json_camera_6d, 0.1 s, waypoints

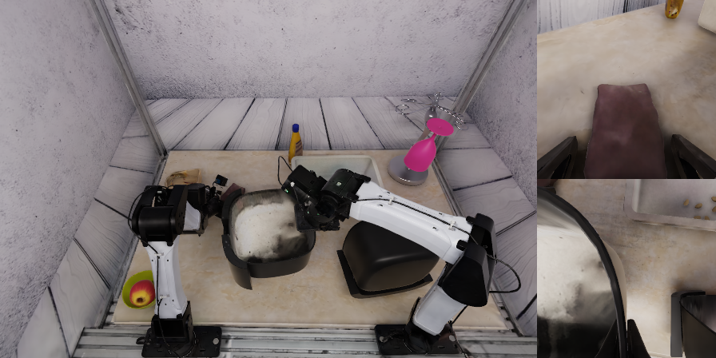R 111 116 780, -6 34 94, 99 -8 9, 4. L -149 73 1087, 47 -25 85, 85 38 -36, 85. Camera 880, -3 -65 -76
{"right": {"position": [0.111, 0.116, 0.780], "rotation": [-0.105, -0.936, 0.335, 0.993, -0.078, 0.093], "gripper": 0.004}, "left": {"position": [-0.149, 0.073, 1.087], "rotation": [0.233, -0.889, -0.394, 0.850, 0.383, -0.361], "gripper": 0.085}}

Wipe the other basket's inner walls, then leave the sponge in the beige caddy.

{"right": {"position": [0.120, 0.124, 0.775], "rotation": [0.019, -0.926, 0.377, 0.999, 0.028, 0.019], "gripper": 0.000}, "left": {"position": [-0.148, 0.073, 1.086], "rotation": [0.222, -0.890, -0.399, 0.855, 0.374, -0.359], "gripper": 0.086}}
